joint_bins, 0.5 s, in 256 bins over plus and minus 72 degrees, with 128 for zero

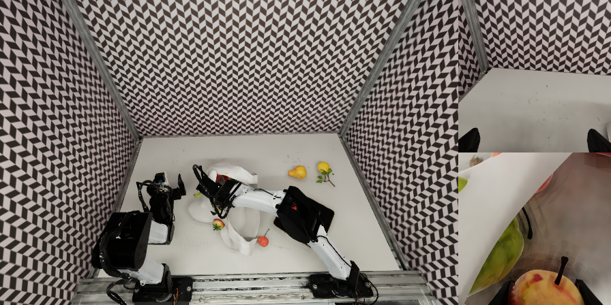R joints 57 134 106 -41 11 18, 313 123 26, 35 16 -92, 58 -81 8, 51. L joints -2 90 13 72 -9 -1, 373 321 142, 99 12 -10, 12 -99 1, 92. Camera -108 65 889, 63 0 -77, -2 -100 -2

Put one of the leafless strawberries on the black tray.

129 121 131 118 128 125 30 128 128 128 128 128 128 255
